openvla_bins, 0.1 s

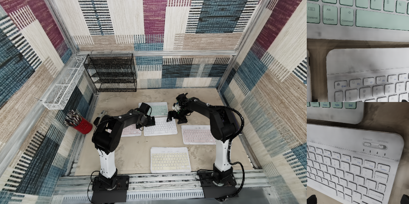R 148 145 957, -41 61 68, 91 21 36, 93. L -44 167 969, 24 37 90, 96 -21 -17, 93. Camera 884, 0 -63 -78

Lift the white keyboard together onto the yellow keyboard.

128 128 128 128 128 128 255 133 126 127 128 129 127 255
